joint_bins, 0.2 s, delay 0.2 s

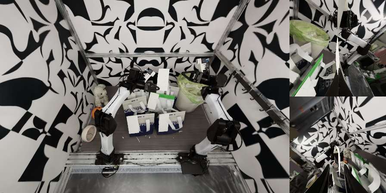R joints -9 94 88 47 -79 76, 391 -196 489, 29 95 11, 79 -17 -59, 34. L joints -24 112 115 -28 72 -9, 357 -39 388, -17 -98 -13, -82 7 56, 0. Camera -118 61 893, 63 -2 -78, -1 -100 1

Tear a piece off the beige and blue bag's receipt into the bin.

128 128 128 128 128 128 89 128 130 131 125 127 128 0
